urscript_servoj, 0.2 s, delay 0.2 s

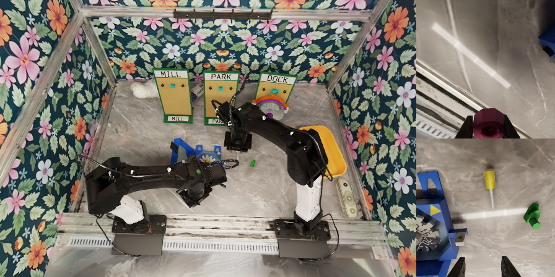R joints 41 113 94 -72 0 48, 280 -60 107, -2 -2 -100, -11 -99 2, 35. L joints -69 83 51 -59 0 -109, 85 93 76, -2 3 -100, 66 -75 -3, 25. Camera -187 37 990, 51 2 -86, 3 -100 0
servoj([0.7232, 1.9754, 1.6365, -1.2530, 0.0050, 0.8296]) # right
rq_move(159) # right
servoj([-1.1983, 1.4555, 0.8983, -1.0270, 0.0077, -1.9002]) # left
rq_move(186) # left

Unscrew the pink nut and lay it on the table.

servoj([0.8570, 2.1558, 1.8440, -1.2719, 0.0033, 1.0981]) # right
servoj([-1.1976, 1.5340, 0.8145, -0.8497, 0.0105, -1.9085]) # left
rq_move(199) # left
